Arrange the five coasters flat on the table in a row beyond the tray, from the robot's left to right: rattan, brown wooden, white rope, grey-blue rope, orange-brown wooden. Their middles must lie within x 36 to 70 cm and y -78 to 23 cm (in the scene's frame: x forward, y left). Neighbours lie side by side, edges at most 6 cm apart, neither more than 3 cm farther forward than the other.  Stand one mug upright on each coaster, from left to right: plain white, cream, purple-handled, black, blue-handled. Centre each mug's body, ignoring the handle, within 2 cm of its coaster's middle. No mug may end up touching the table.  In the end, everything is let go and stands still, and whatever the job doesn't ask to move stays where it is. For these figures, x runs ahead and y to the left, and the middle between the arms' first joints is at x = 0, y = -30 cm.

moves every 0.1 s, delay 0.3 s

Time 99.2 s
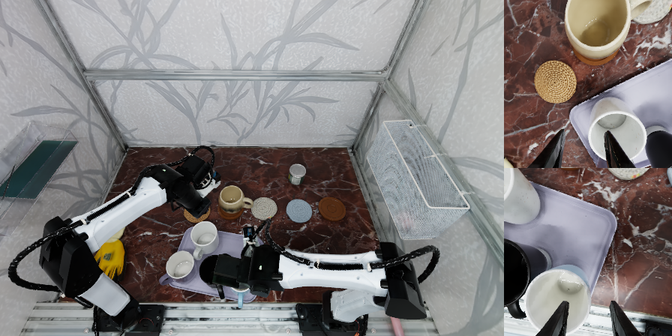C550 R504689307494591541599499516041 L460683353514596526577506436039

L495496491
L496496494
L496497494
L496497495
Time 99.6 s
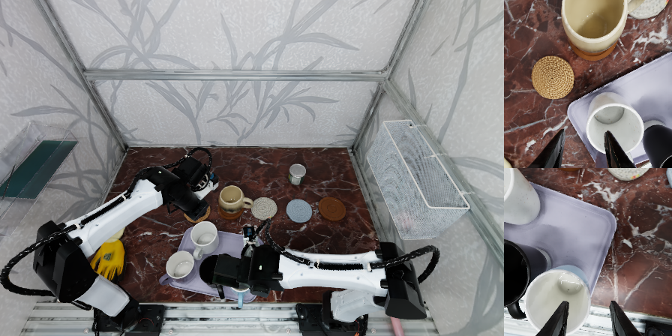C550 R504689307494591541599499516041 L459682352515596525577505436039

L496497495
L497497496
L499498497
hold
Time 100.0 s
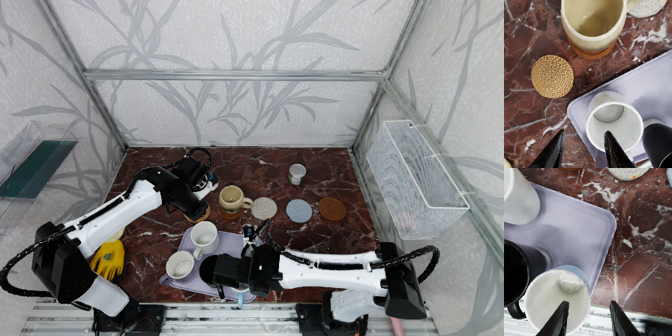C550 R504689307494591541599499516041 L458682351515596525576505436039

hold
hold
hold
hold
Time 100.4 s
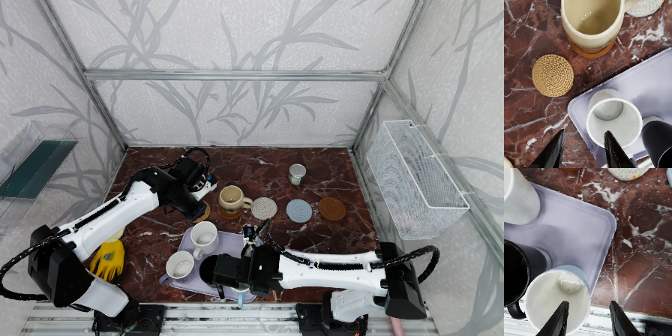C550 R504689307494591541599499516041 L458681350516596525576504435039

R495510503499500501500
R491519506499501503500
R491529506
R491532504
R492529502
R493525501499499502500
R494518500
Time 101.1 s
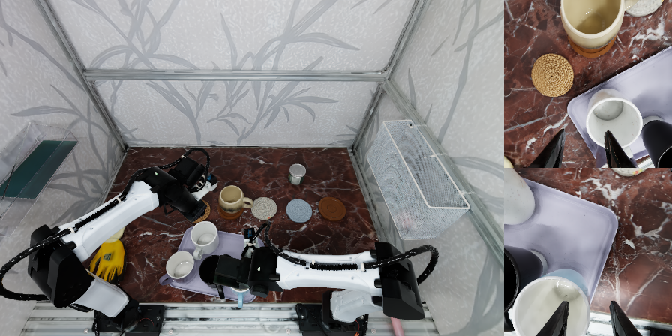C550 R504697309495591541599499515041 L458681350516596525576504435039

R495514500499500501500
R497509500499500500460
R498506500499500500460
R499504499499500499483
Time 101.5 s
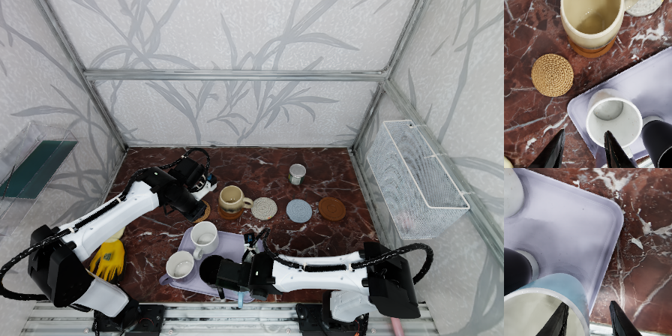C550 R504703309494591541599499516029 L458681350516596525576504435039

R500504498498500499492
R504490497498500499492
R507477496498500499492
R507474496
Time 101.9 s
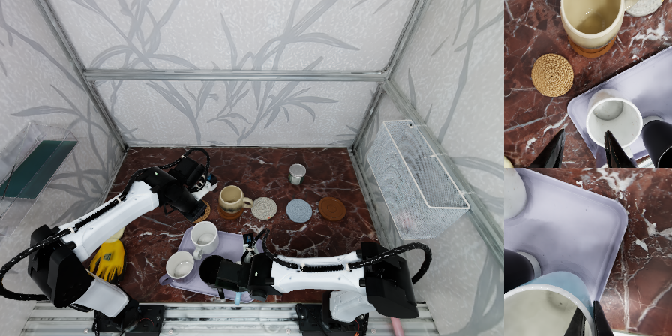C550 R503703309493591542599500516009 L458681350516596525576504435039

R502472497
R496477499500499505492
R493483499500499505492
R492487500500500505492
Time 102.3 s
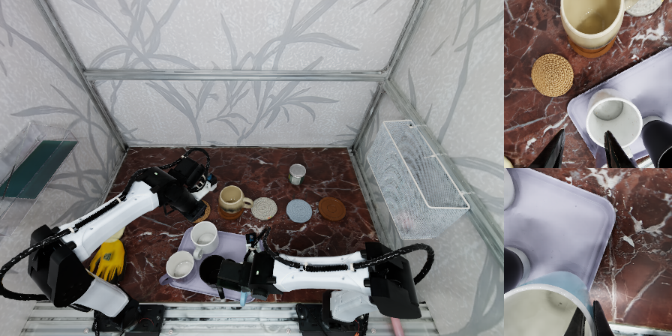C550 R507700308499592540599494516009 L458681350516596525576504435039

R491488500500500505492
R490488501500500506492
R489488501500500506492
R490489501500500506492
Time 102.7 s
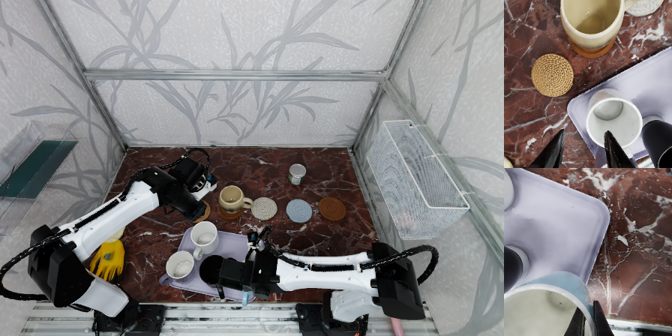C550 R508699308500592540598493516009 L458681350516596525576504435039

R492492500500500505492
R496496500
R498499500
R498500500
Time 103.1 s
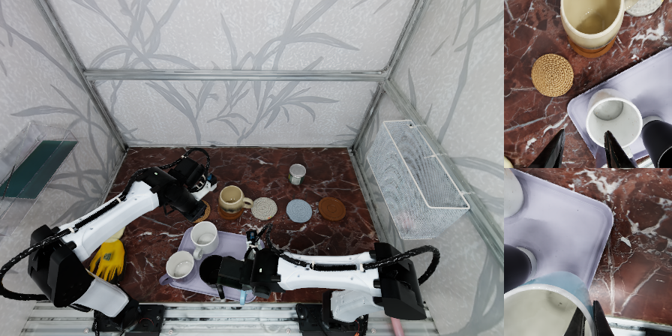C550 R506696308496592540599498516009 L458681350516596525576504435039

R498500500
hold
hold
hold
hold
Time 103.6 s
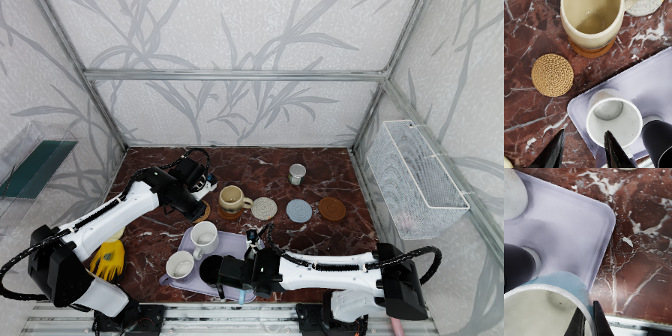C550 R506696308495592540599499516009 L458681350516596525576504435039

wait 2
R511501508500501499492
R523502515500503499492
R532503522499503500492
R537506524498503498492
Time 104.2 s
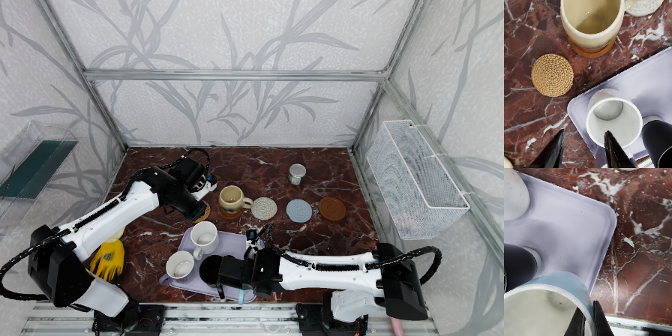C550 R506696308494592540599499516009 L458681350516596525576504435039

R536507524498501497492
R532508524498500497492
R531508524498499498492
R530508525498499499492
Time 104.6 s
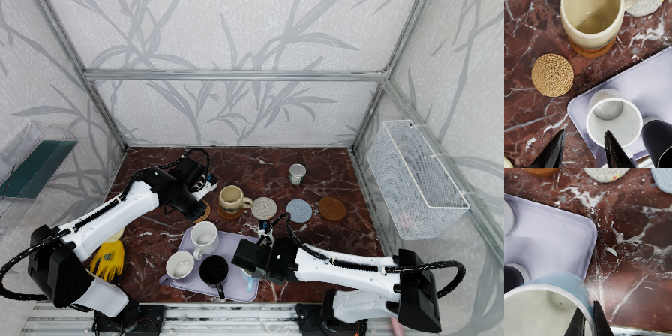C550 R516694317495591540600502508009 L458681350516596525576504435039

R528507526499499499492
R526508527499498499492
R525508527499498500492
R524508528499497500492
